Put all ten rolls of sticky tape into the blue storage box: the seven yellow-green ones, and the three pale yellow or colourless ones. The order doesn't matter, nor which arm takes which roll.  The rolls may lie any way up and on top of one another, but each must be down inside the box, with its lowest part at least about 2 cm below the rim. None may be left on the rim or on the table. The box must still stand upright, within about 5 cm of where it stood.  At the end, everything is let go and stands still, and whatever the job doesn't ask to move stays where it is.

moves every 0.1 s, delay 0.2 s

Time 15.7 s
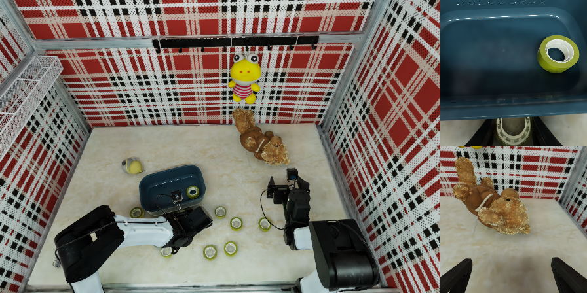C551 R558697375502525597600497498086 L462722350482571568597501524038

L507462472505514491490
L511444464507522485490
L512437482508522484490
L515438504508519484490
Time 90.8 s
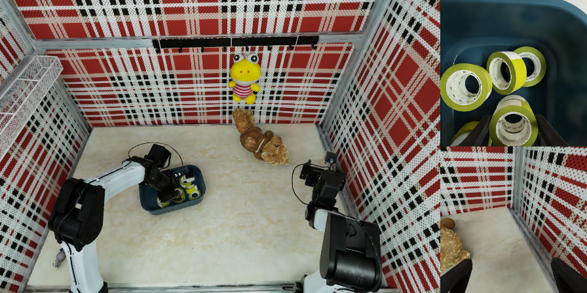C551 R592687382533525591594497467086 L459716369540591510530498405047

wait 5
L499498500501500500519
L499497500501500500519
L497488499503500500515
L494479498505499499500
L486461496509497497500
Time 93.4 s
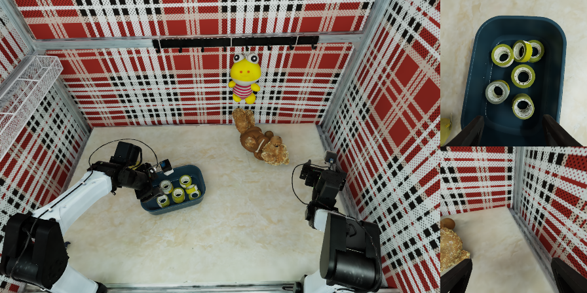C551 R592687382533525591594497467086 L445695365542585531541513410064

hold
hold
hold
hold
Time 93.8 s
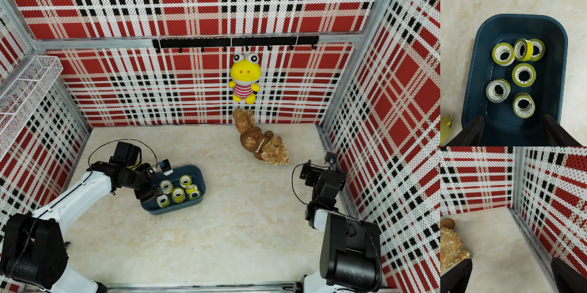C551 R592687382533525591594497467086 L445695365541585532541513410064

hold
hold
hold
hold
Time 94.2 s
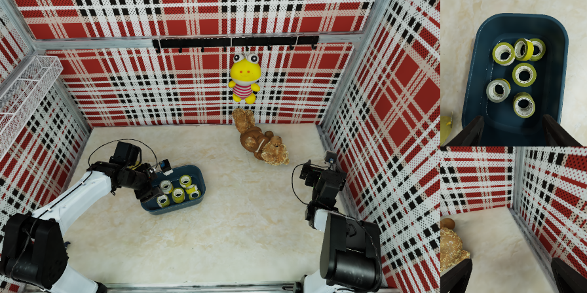C551 R592687382533525591594497467086 L445695365541585532541514410064

hold
hold
hold
hold
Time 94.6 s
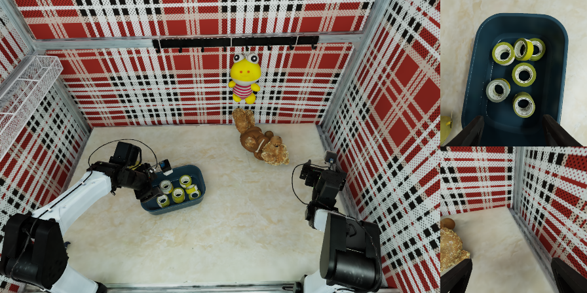C551 R592687382533525591594497467086 L445695365541585532541513410064

hold
hold
hold
hold
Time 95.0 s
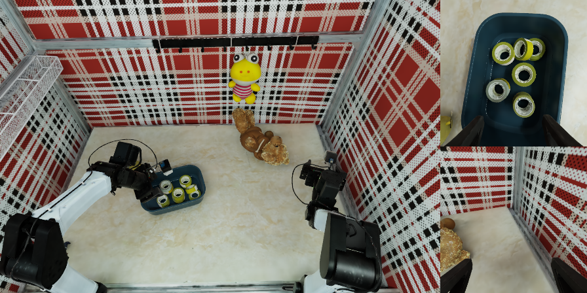C551 R592687382533525591594497467086 L445695365541586532541513410064

done
